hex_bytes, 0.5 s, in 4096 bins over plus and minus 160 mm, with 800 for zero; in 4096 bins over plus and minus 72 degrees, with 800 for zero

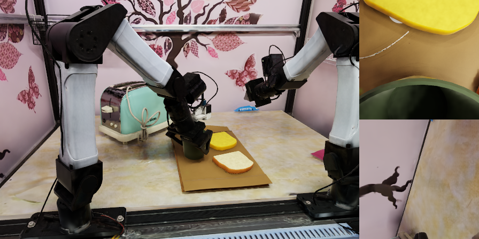R 273 251 958, -29 46 84, 31 87 -38, 0. L 45 340 699, 31 88 35, 74 0 -67, 91. Camera 399, 0 34 94, 100 0 0

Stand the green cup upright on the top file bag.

800800800800800800FFF7E57FB5D0800800800002
